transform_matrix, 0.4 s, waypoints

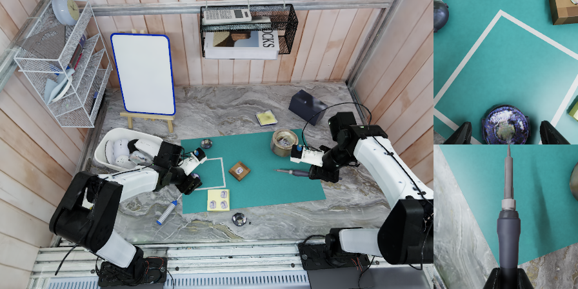R 225 -271 122, 11 26 -96, 93 -38 0, 15. L 294 117 25, 33 -46 -82, -82 -57 -1, 65. Camera -141 43 871, 56 -2 -83, -7 -100 -2
right matrix: 0.362 0.926 0.108 0.225 0.890 -0.378 0.256 -0.271 0.278 0.004 -0.960 0.122; gripper: 0.015
left matrix: 0.464 -0.822 0.328 0.294 -0.679 -0.569 -0.464 0.117 0.568 -0.008 -0.823 0.025; gripper: 0.065

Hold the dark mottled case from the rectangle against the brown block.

right matrix: 0.361 0.926 0.108 0.225 0.890 -0.377 0.257 -0.270 0.279 0.003 -0.960 0.122; gripper: 0.000
left matrix: 0.472 -0.822 0.319 0.294 -0.682 -0.570 -0.458 0.118 0.558 -0.001 -0.830 0.018; gripper: 0.030
